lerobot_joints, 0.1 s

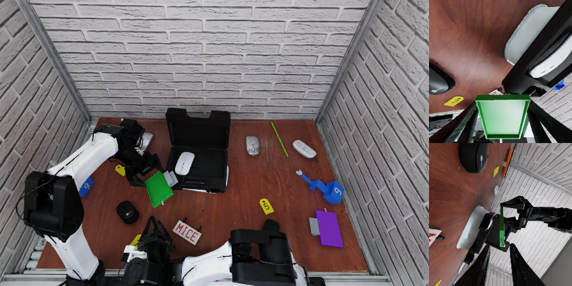R joints 90 115 63 23 73 -85, 163 130 143, 96 25 -16, 4 42 90, 32. L joints -12 104 87 -69 25 -41, 328 164 133, -4 -42 -91, 48 -80 35, 77. Camera -119 -43 881, 63 -1 -77, 0 -100 2
{"right_j1.pos": 90.2, "right_j2.pos": 114.8, "right_j3.pos": 62.6, "right_j4.pos": 22.8, "right_j5.pos": 72.9, "right_j6.pos": -85.3, "right_grip.pos": 35, "left_j1.pos": -11.8, "left_j2.pos": 103.6, "left_j3.pos": 86.6, "left_j4.pos": -69.2, "left_j5.pos": 24.6, "left_j6.pos": -40.8, "left_grip.pos": 84}

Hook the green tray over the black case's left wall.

{"right_j1.pos": 90.3, "right_j2.pos": 114.7, "right_j3.pos": 62.6, "right_j4.pos": 23.5, "right_j5.pos": 74.7, "right_j6.pos": -85.5, "right_grip.pos": 34, "left_j1.pos": -11.8, "left_j2.pos": 103.6, "left_j3.pos": 86.6, "left_j4.pos": -69.2, "left_j5.pos": 24.6, "left_j6.pos": -40.8, "left_grip.pos": 72}
